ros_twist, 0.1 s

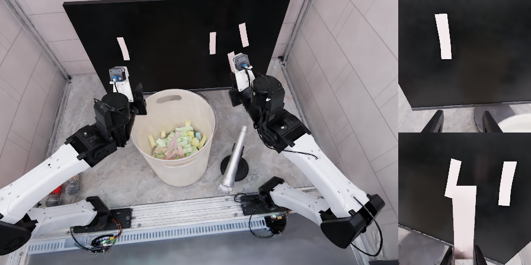R 306 -196 376, 97 18 -15, 21 -95 23, 17. L 306 119 360, 98 -10 -16, -10 -99 -1, 40. Camera -181 -44 881, 51 -3 -86, -10 -99 -2

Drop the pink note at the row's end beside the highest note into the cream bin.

right_twist: {linear: {x: -0.078, y: 0.124, z: -0.018}, angular: {x: 0.09, y: 0.19, z: 0.14}}
right_gripper: {position: 0.002}
left_twist: {linear: {x: 0.089, y: 0.050, z: 0.015}, angular: {x: -0.05, y: -0.17, z: 0.22}}
left_gripper: {position: 0.041}
